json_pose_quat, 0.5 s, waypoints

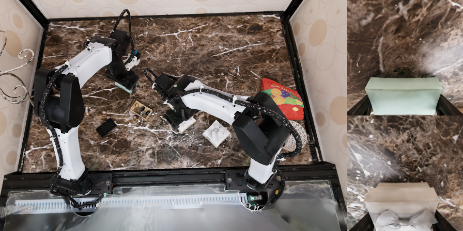R 234 -57 39, -4 -2 -100, 61 -79 -1, 75. L 402 174 21, -1 0 -100, -55 -83 0, 81. Camera 4 -27 811, 30 0 -95, -3 -100 -1
{"right": {"position": [0.234, -0.057, 0.039], "rotation": [0.004, 0.946, 0.322, -0.022], "gripper": 0.075}, "left": {"position": [0.402, 0.174, 0.021], "rotation": [0.000, 0.958, -0.288, -0.007], "gripper": 0.081}}

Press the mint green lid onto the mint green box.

{"right": {"position": [0.234, -0.057, 0.048], "rotation": [0.003, 0.947, 0.322, -0.020], "gripper": 0.091}, "left": {"position": [0.400, 0.174, 0.030], "rotation": [0.000, 0.957, -0.291, -0.007], "gripper": 0.079}}
